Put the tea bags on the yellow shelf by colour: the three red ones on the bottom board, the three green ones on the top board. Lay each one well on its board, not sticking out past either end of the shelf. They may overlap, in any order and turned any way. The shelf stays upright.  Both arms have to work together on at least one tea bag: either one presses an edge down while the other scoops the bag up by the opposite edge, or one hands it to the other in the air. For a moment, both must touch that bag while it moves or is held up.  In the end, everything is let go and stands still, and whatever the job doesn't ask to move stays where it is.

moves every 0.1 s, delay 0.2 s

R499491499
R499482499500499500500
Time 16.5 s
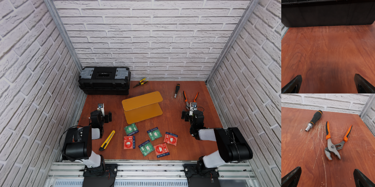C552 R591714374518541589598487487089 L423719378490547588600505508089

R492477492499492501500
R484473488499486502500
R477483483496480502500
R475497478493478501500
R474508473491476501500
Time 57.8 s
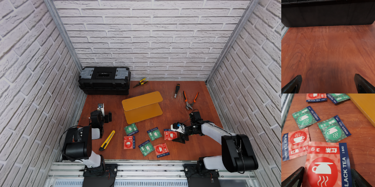C552 R553719334424564512516500599078 L423719378490547588600505508089

R491494540501526503500
R492494544502528502500
R491494546503529502500
R490493547504530502500
R489493549506532503500
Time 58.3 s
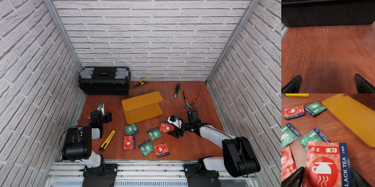C552 R547716344427561531541502591077 L423719378490547588600505508089

R489494550506533504500
R488497549507533504500
R489495550509534505500
R488493551511534505500
R488490552513534506500
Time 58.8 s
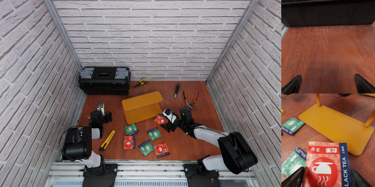C552 R538715355437558552566503575077 L423719378490547588600505508089

R488487553516534507500
R489482554519534508500
R490482551520534508500
R493482547520533508500
R499481537517527507500
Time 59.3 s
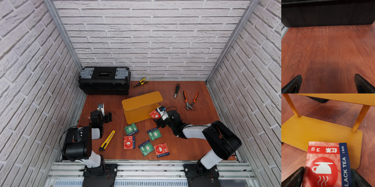C552 R529718366455551573585500553077 L423719378490547588600505508089

R504485532514521506500
R507489527512517505500
R505494525510514503500
R504497521509512502500
R503496518509510502500
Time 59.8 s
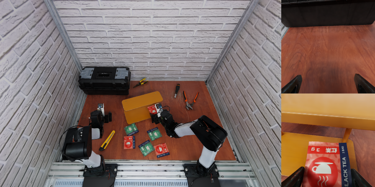C552 R526719374468543585593499536077 L423719378490547588600505508089

R502494515508508503500
R503496514508507502500
R503496514507507502500
R503498515507507502500
R504497513506506502500
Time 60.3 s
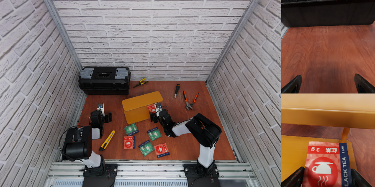C552 R525721377471541587595498533077 L423719378490547588600505508089

R504495511506506502500
R505493510506506502500
R504492509506506502500
R505493509506506502500
R505493509506506501500
R505494508506505501500
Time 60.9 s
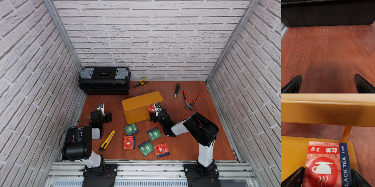C552 R525721378472540587595498532077 L423719378490547588600505508089

R503494506505504501500
R502494504503502501500
R501496502
hold
hold
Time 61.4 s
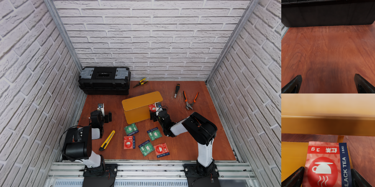C552 R526720380475535590596498527077 L423719378490547588600505508089

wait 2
R498504501
R498507502
R497508502
R498511500
R499511499
R499509500
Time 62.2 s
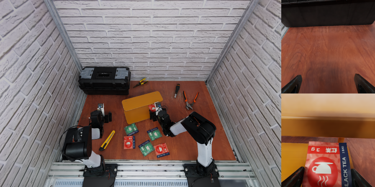C552 R525721381475535590596498527077 L423719378490547588600505508089

R500508500
R499508499
R499506499
R499506499
R500504499500499500514
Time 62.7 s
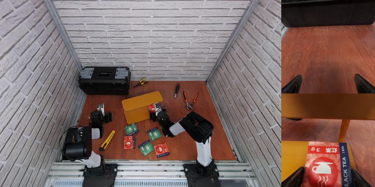C552 R525723381475535590596498527077 L423719378490547588600505508089

R500504499500499500512
R500504499499499500508
R500506498
R500506498
R500505498
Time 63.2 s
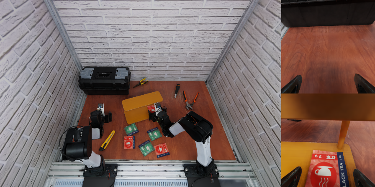C552 R525723381475534591596499527088 L423719378490547588600505508089

R500503498
R500502499
R501502499
R501502499
R501502499
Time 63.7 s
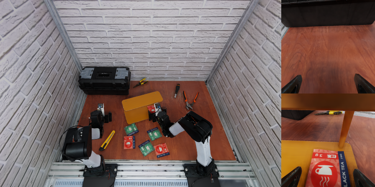C552 R525724381474535590596499528088 L423719378490547588600505508089

R501502499
R502502499
R501502499
R501502499
R501502499
R501502499
R503494495
R504485491
R503470481499496499500
R500452474500492500500
R493453471499485501500
R486468468496479499500
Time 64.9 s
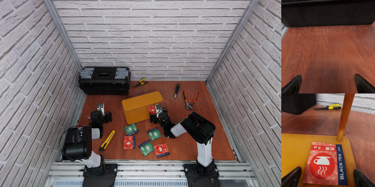C552 R528721376474539588596498529088 L423719378490547588600505508089

R484490466493474495500
R484501464491472493500
R483501463492471493500
R484497464493471494500
R485496464494471494500
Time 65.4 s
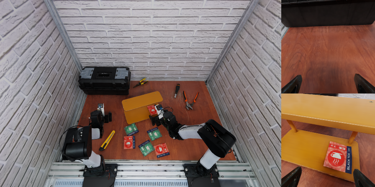C552 R524713365453545575584498554088 L423719378490547588600505508089

R486497462495470494500
R487497462495470494500
R487496462496470494500
R487494463497470495500
R486491464499469496500
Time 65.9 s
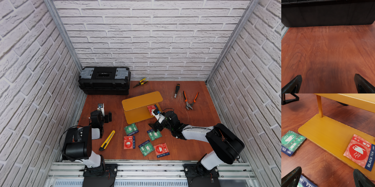C552 R521716353436557552562499579088 L423719378490547588600505508089

R486489466500469497500
R487489466500469497500
R488489465500469497500
R488490464501469497500
R489492462501469496500
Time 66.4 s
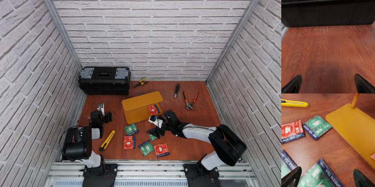C552 R518717342427564525532499595088 L423719378490547588600505508089

R490495461500469496500
R490497460500468495500
R491499460499468495500
R493501460499469495500
R495501460499469495500
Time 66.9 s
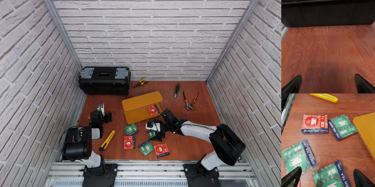C552 R514717332428569501498497600088 L423719378490547588600505508089

R496502461500469495500
R496502462500470495500
R498500470499477497500
R498503475498482498500
R498505480498487499500
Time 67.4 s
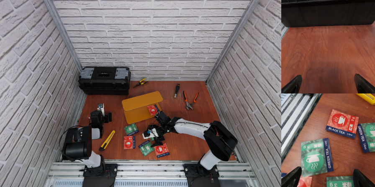C552 R512719321437575479464496593088 L423719378490547588600505508089

R496506482498488499500
R495504484498490500500
R496501488499492500500
R496500491499494501500
R495500492499495501500
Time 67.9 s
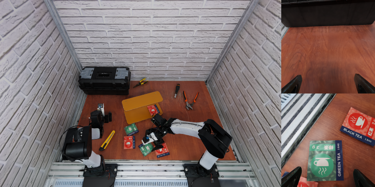C552 R511724317442577472454497589088 L423719378490547588600505508089

R495502493498496501500
R494503494498497501500
R495501495499497502500
R496498495499498502500
R497497494499498502500
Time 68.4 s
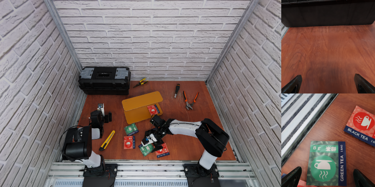C552 R511726316443577471452498588088 L423719378490547588600505508089

R498497493498498501500
R499497492497498501500
R500497492497498500500
R500497493497498500500
R500498494498498500500
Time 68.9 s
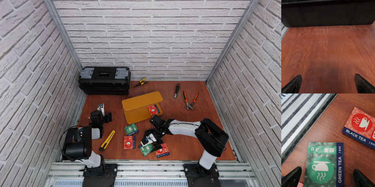C552 R510726316442576471451496587088 L423719378490547588600505508089

R500498496
R500498498
hold
R499498501
R499498501
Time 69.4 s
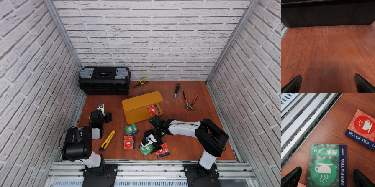C552 R510725315443576469450498587088 L423719378490547588600505508089

R498498502
R498498502
R498498502
R499499502
hold
hold
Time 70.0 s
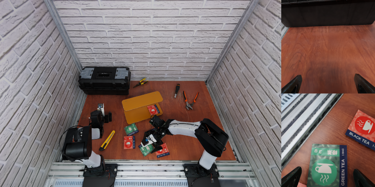C552 R510725315443576469450498587088 L423719378490547588600505508089

hold
R498504500500501500500
R497508498
R497508498
R499512498
R501515499499502499500
R503517499498503498500
R504518498498502498500
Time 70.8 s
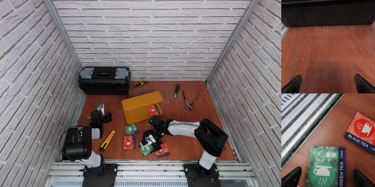C552 R508726315442575469449496586088 L423719378490547588600505508089

R504518497498502498500
R504515497498502498500
R504514497498502498500
R503513498498502498500
R504512497498502498500
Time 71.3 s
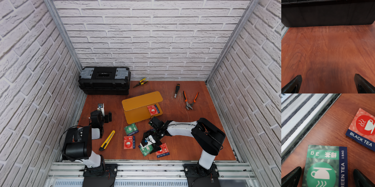C552 R508729315441575469449496586088 L423719378490547588600505508089

R505511497498502498500
R505510497498502498500
R505509497498502498500
R505509497498502497500
R505509497498502497500
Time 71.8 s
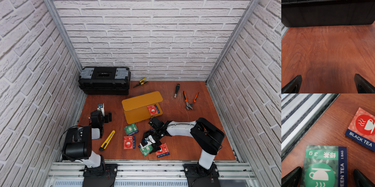C552 R508730315441575470450495586088 L423719378490547588600505508089

R506508498499501497500
R504506499
R504506499
R504506500
R504506500
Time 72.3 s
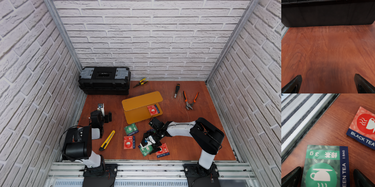C552 R508730314440574469451497587088 L423719378490547588600505508089

R504505500
R504506499
R504506500
R504505500
R504506500
R504505500
R504505500500500497484
R504505500500500497484
R504505500501500497491
R503505500501500498495
R503504500501500498495
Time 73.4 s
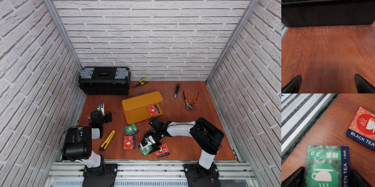C552 R508730314440574469451497587077 L423719378490547588600505508089

R503504500501500498495
R503504500501500498505
R503504500
R503504500
R503504500
R503504500
R503504500
R503504500
R503504500
R503504500
R503504500
R503504500
R503504500
R503504500
R503497500
R503490500
R503481500
R503473500
R502467500
R498463501
R493465502501499504500
R490467503501499507500
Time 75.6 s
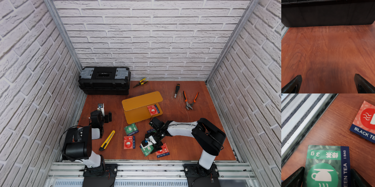C552 R512729313446578469452502588077 L423719378490547588600505508089

R489471503502499508500
R488472503502499509500
R487472504503499509500
R486472504503499509500
R487474504502499509500
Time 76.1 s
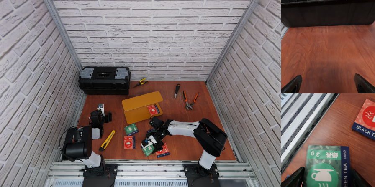C552 R512727313448579469452503588077 L423719378490547588600505508089

R490482502501499507500
R495492499499499504500
R498498498
hold
hold
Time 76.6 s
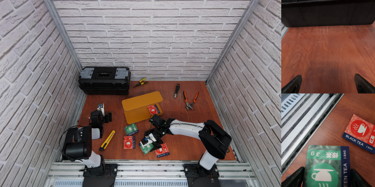C552 R509721315442576470451497587077 L423719378490547588600505508089

hold
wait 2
R501493509500506500500
R503485519500512500500
R505474530500520499500
R506466539500526499500
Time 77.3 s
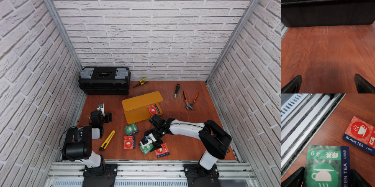C552 R509720315442575470452498588077 L423719378490547588600505508089

R507463543500529499500
R509466543500530497500
R511470543499531496500
R512471544499532496500
R513471545499532497500
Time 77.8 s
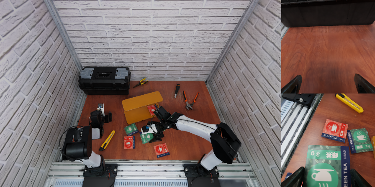C552 R510705328434574489481497598077 L423719378490547588600505508089

R513470546499533497500
R513470547499533497500
R513470547500533497500
R514472548500533498500
R515475548500534498500
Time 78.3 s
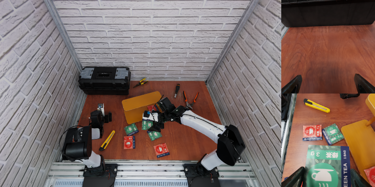C552 R513693343435575512515498599077 L423719378490547588600505508089

R515479550500534498500
R514483551499534498500
R514489554499534497500
R514495555498535497500
R516500555498535497500
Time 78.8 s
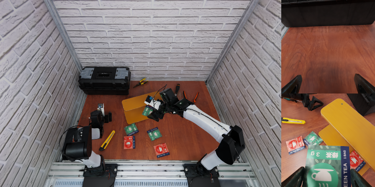C552 R515681358442574534548498588077 L423719378490547588600505508089

R516500555499535498500
R517502555500535498500
R517502556501535498500
R517504554501535498500
R517505552502534498500
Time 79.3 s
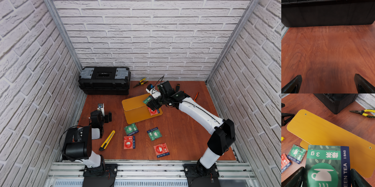C552 R517679374457576549575499566077 L423719378490547588600505508089

R516506540502528498500
R515511533502523498500
R514514528502520499500
R512515528502518499500
R511514528503516499500
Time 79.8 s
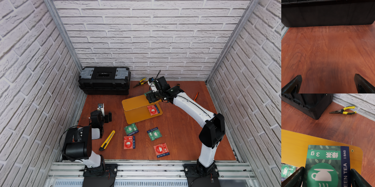C552 R518681385472576558589499545077 L423719378490547588600505508089

R509509526504514499500
R508507522505511499500
R507506521505509500500
R506507520505508500500
R505511520505508500500
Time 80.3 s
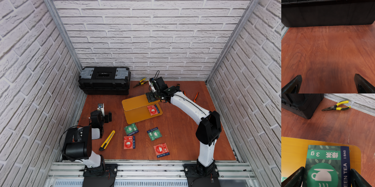C552 R519685388478578559593498537077 L423719378490547588600505508089

R505513519505507499500
R506513517504507499500
R507513515503507498500
R507512514503507498500
R508512514503507498500
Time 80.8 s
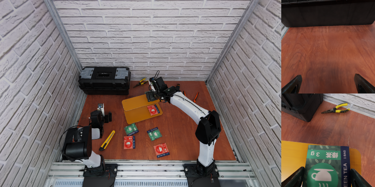C552 R519685389477576560593499536077 L423719378490547588600505508089

R508511514503506498500
R507511514503506498500
R507510511502505498500
R505506508502504499500
R503501504
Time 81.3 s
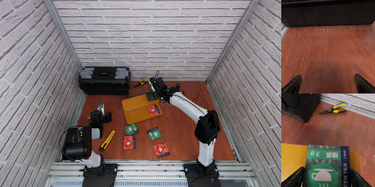C552 R520688392481576562594497533077 L423719378490547588600505508089

R500497502
R500497500
R500498499
R500499499
R500499498
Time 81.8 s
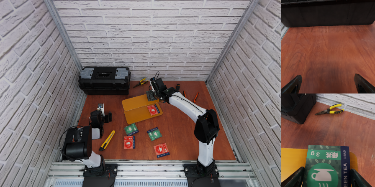C552 R520689393483575564595496530077 L423719378490547588600505508089

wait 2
R499498499
R499498499
R499497499
R499501499
R499504499
R499505499
R499505499
R498505500
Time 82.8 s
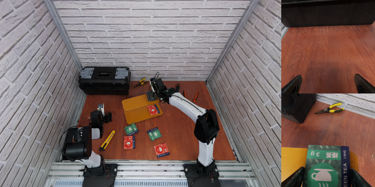C552 R521690393483576563595496530077 L423719378490547588600505508089

R498503501
R498501501
R498499502
R498499501
R498499501
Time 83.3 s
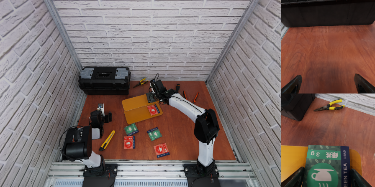C552 R521693392483576563595496530077 L423719378490547588600505508089

R498498501501500501514
R498497501501500501513
R498497500501500501509
R498497500
R499498500
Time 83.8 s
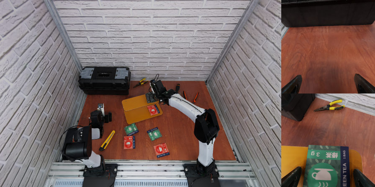C552 R521693393483576563595496530088 L423719378490547588600505508089

R499498500
hold
R499498499
R499498499
R500498499
R500498500
R500498500
R500498500
R500498500
R500498500
R501490498
R501481496
R504466486500496500500
R507452479501492501500
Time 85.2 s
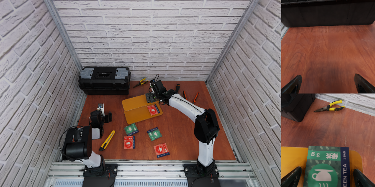C552 R521693392483576563595496530088 L423719378490547588600505508089

R510457469502485501500
R511469462502478501500
R512494457501473499500
R511511459500471498500
R507518461501469499500
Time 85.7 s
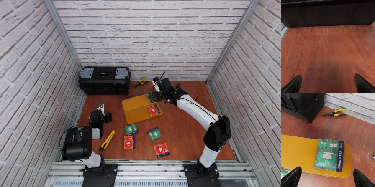C552 R526678381471572563590498544088 L423719378490547588600505508089

R503515462503468501500
R502513462504468503500
R501511462505469504500
R498507472505475504500
R497510471504476504500
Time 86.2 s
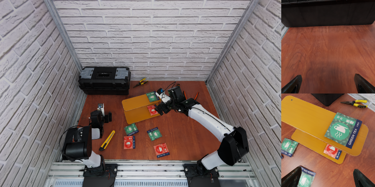C552 R532686365453573549571498571088 L423719378490547588600505508089

R498513469504475504500
R500514471503478503500
R501515468503478504500
R499516466503477505500
R500516467502478505500
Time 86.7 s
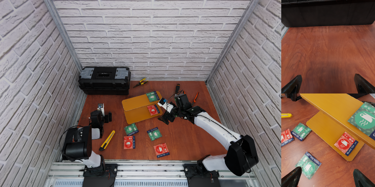C552 R534692355440570538552498586088 L423719378490547588600505508089

R500517465502478505500
R500517464502477505500
R500518463502478505500
R500519461502477506500
R501520459501477507500
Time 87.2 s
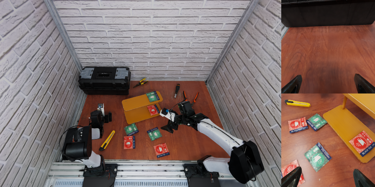C552 R537700342430568524531498595088 L423719378490547588600505508089

R501520460501478507500
R501519459500478507500
R501519457500477508500
R501518458500478508500
R502521457499479507500
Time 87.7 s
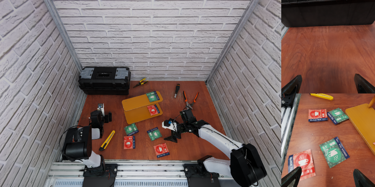C552 R538709329423564507508497600088 L423719378490547588600505508089

R502520459498480507500
R502519462497482507500
R501516467496485506500
R500517473495488505500
R498515479495491504500
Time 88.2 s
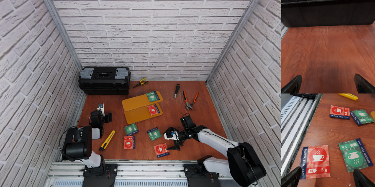C552 R539717317420560492487495599088 L423719378490547588600505508089

R497514483495493504500
R497512485495494504500
R497510486495495504500
R497509486495495503500
R497507486495496503500
